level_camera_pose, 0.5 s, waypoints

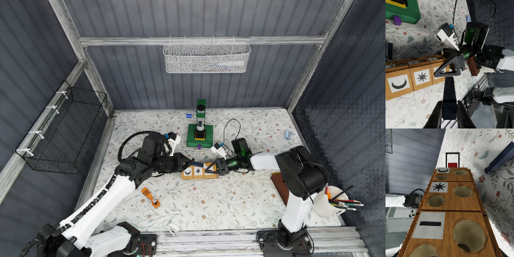R 69 799 397, -93 32 -17, 24 91 35, 70. L -24 653 360, 74 58 33, 66 -70 -26, 17. Camera 880, -1 77 63, 100 1 0
R517700349407532483524591535070 L494663340574558533566430474017

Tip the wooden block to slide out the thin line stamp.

R519698345407533483510568573029 L496657340584544533553422468000
